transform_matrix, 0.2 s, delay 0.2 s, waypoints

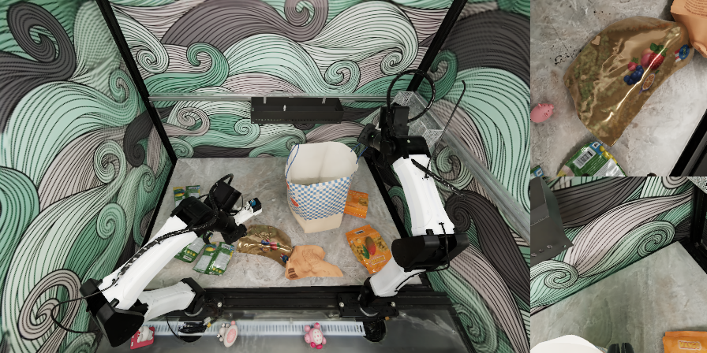R 456 -311 406, 84 -15 -52, -33 -90 -29, 3. L 180 135 233, 26 -37 -89, -86 -51 -4, 30. Camera -153 60 887, 65 0 -76, 0 -100 0
right matrix: 0.427 -0.334 0.840 0.456 -0.416 -0.898 -0.145 -0.311 0.803 -0.288 -0.522 0.406; gripper: 0.003
left matrix: 0.441 -0.858 0.262 0.180 -0.777 -0.511 -0.368 0.135 0.450 -0.041 -0.892 0.233; gripper: 0.030

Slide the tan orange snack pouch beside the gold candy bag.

right matrix: 0.430 -0.333 0.839 0.455 -0.413 -0.899 -0.145 -0.312 0.803 -0.284 -0.524 0.403; gripper: 0.000
left matrix: 0.434 -0.864 0.256 0.180 -0.779 -0.503 -0.375 0.134 0.452 -0.036 -0.891 0.233
